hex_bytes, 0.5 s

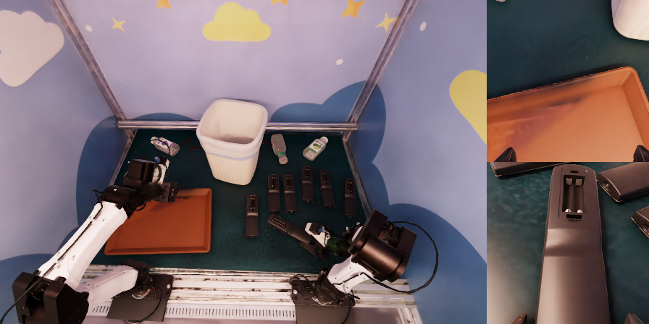R 237 880 305, -71 53 47, 50 -8 86, 62. L -289 708 431, 13 78 61, 98 0 -20, 75. Camera 895, -1 79 61, 100 1 0

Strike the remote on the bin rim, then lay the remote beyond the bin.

A837FB6988017FE806557800800800800800800314
